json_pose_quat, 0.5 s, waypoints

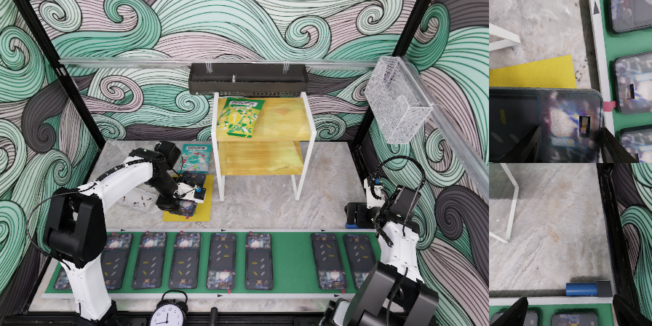R 314 -432 142, 69 1 -72, 0 -100 -1, 89. L 353 141 105, 3 -26 -97, -98 18 -7, 57. Camera -130 -60 887, 65 -1 -76, 0 -100 1
{"right": {"position": [0.314, -0.432, 0.142], "rotation": [0.006, -0.929, 0.003, -0.371], "gripper": 0.089}, "left": {"position": [0.353, 0.141, 0.105], "rotation": [0.073, 0.630, -0.765, 0.109], "gripper": 0.057}}

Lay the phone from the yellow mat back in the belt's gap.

{"right": {"position": [0.315, -0.432, 0.142], "rotation": [0.007, -0.928, 0.002, -0.372]}, "left": {"position": [0.230, 0.069, 0.111], "rotation": [0.074, 0.659, -0.741, 0.104], "gripper": 0.017}}
